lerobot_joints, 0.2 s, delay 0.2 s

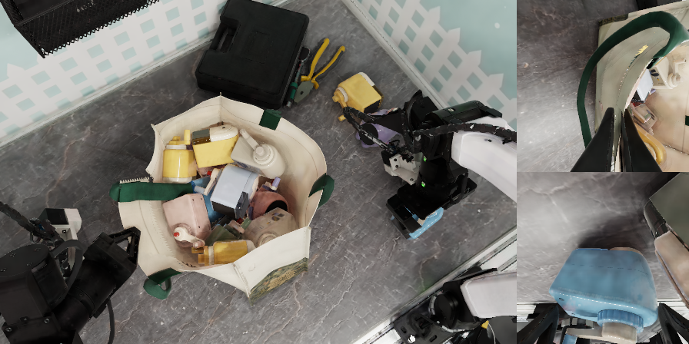R joints -16 88 52 -71 6 -15, 163 -365 68, -31 -1 -95, 0 -100 1, 94. L joints -20 87 62 -17 26 -42, 371 96 187, 48 -62 -62, -1 -71 71, 5. Camera 160 1 820, 29 -18 -94, -53 -85 0
{"right_j1.pos": -15.6, "right_j2.pos": 88.1, "right_j3.pos": 52.2, "right_j4.pos": -70.7, "right_j5.pos": 5.9, "right_j6.pos": -14.8, "right_grip.pos": 99, "left_j1.pos": -20.4, "left_j2.pos": 87.1, "left_j3.pos": 61.6, "left_j4.pos": -17.3, "left_j5.pos": 26.1, "left_j6.pos": -41.8, "left_grip.pos": 5}

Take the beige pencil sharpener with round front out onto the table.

{"right_j1.pos": -15.9, "right_j2.pos": 87.5, "right_j3.pos": 53.2, "right_j4.pos": -71.8, "right_j5.pos": 5.2, "right_j6.pos": -14.9, "right_grip.pos": 100, "left_j1.pos": -20.4, "left_j2.pos": 87.1, "left_j3.pos": 61.6, "left_j4.pos": -17.3, "left_j5.pos": 26.1, "left_j6.pos": -41.8, "left_grip.pos": 0}
